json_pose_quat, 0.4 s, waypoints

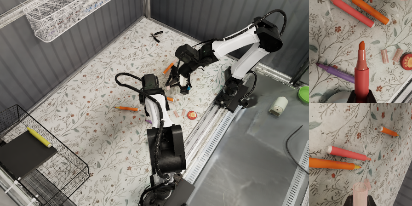R 252 -105 100, 42 54 -73, 56 48 68, 14. L 200 49 120, 6 -40 -92, -68 -69 26, 14. Camera -95 497 998, 32 -44 -84, -81 -59 0
{"right": {"position": [0.252, -0.105, 0.100], "rotation": [0.090, 0.367, 0.854, 0.357], "gripper": 0.014}, "left": {"position": [0.200, 0.049, 0.120], "rotation": [0.179, 0.914, -0.351, 0.101], "gripper": 0.014}}

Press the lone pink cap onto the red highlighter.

{"right": {"position": [0.271, -0.042, 0.126], "rotation": [0.155, 0.274, 0.779, 0.541], "gripper": 0.000}, "left": {"rotation": [0.178, 0.914, -0.351, 0.100], "gripper": 0.000}}
